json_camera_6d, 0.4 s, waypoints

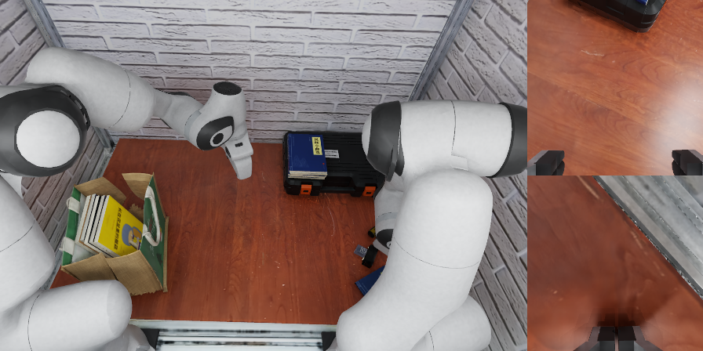R 421 283 916, -3 63 77, 75 53 -41, 2. L -94 -36 936, -2 63 78, 42 71 -56, 76. Camera 891, 3 -63 -78
{"right": {"position": [0.421, 0.283, 0.916], "rotation": [0.665, -0.567, 0.487, 0.747, 0.527, -0.407], "gripper": 0.002}, "left": {"position": [-0.094, -0.036, 0.936], "rotation": [0.908, -0.313, 0.279, 0.418, 0.712, -0.564], "gripper": 0.076}}

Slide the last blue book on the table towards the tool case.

{"right": {"position": [0.419, 0.282, 0.916], "rotation": [0.663, -0.569, 0.487, 0.748, 0.527, -0.403], "gripper": 0.004}, "left": {"position": [-0.094, -0.036, 0.935], "rotation": [0.908, -0.312, 0.281, 0.419, 0.713, -0.562], "gripper": 0.077}}
